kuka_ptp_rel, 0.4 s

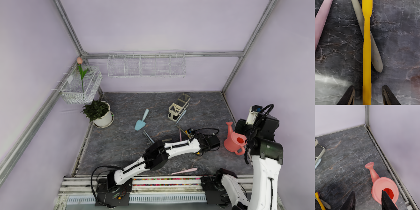R joints -20 46 66 -55 1 0, 230 -394 301, 75 -30 -58, -37 -93 0, 37. L joints -74 148 134 -64 -23 -93, 220 -201 28, 42 -8 -90, 32 -92 23, 40. Camera -114 54 884, 63 -1 -78, -1 -100 0

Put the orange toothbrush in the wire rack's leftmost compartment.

R: GRIP(36.0)
L: PTP_REL {A1 -0.21, A2 -1.41, A3 -4.57, A4 4.38, A5 -0.22, A6 0.53}
L: GRIP(30.3)
